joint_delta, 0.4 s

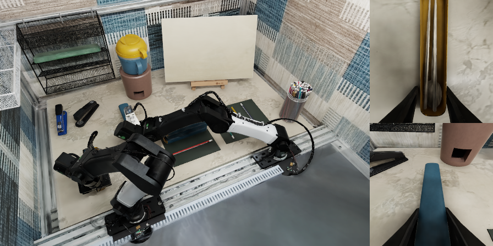R joints 66 156 127 -19 55 42, 384 198 18, 90 0 -44, 0 -100 2, 49. L joints 44 60 23 -37 18 45, 168 394 15, 39 -4 -92, -7 -100 1, 51. Camera -382 294 851, 61 -28 -74, -42 -91 0

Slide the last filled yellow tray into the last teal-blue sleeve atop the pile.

R500500500500500500452 L500500499502500500449
